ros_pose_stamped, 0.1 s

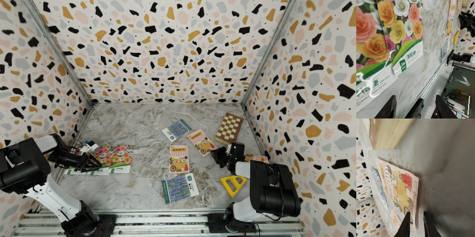R 332 -277 18, 65 39 -65, -56 -34 -76, 18. L 230 327 76, -5 -81 -59, -3 -58 81, 51. Camera -57 -59 797, 64 -2 -77, -1 -100 1
right_pose: {position: {x: 0.3319, y: -0.2774, z: 0.0180}, orientation: {x: -0.794, y: 0.444, z: -0.205, w: 0.362}}
right_gripper: {position: 0.0184}
left_pose: {position: {x: 0.2301, y: 0.3272, z: 0.0760}, orientation: {x: 0.890, y: -0.026, z: -0.015, w: 0.455}}
left_gripper: {position: 0.0514}

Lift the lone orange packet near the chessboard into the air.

right_pose: {position: {x: 0.3429, y: -0.2716, z: 0.0140}, orientation: {x: -0.794, y: 0.442, z: -0.205, w: 0.363}}
right_gripper: {position: 0.0194}
left_gripper: {position: 0.0522}
